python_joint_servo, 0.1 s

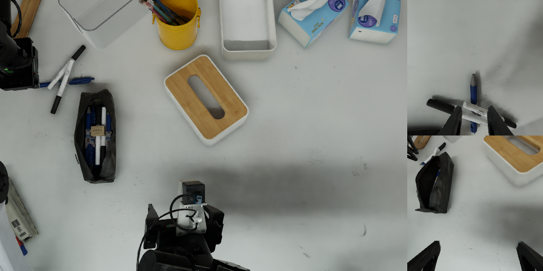R joints 75 93 59 -24 35 66, 189 42 125, 68 28 -68, 11 -95 -28, 88. L joints 7 138 123 -72 1 -90, 474 361 54, 5 0 -100, 99 12 5, 28. Camera 153 6 868, 23 -2 -97, 0 -100 2
right.servo_j([1.314, 1.615, 1.028, -0.420, 0.619, 1.144])
right.gripper.move(0.088)
left.servo_j([0.128, 2.409, 2.146, -1.262, 0.012, -1.563])
left.gripper.move(0.028)

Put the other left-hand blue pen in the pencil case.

right.gripper.move(0.089)
left.servo_j([0.128, 2.466, 2.112, -1.207, 0.005, -1.562])
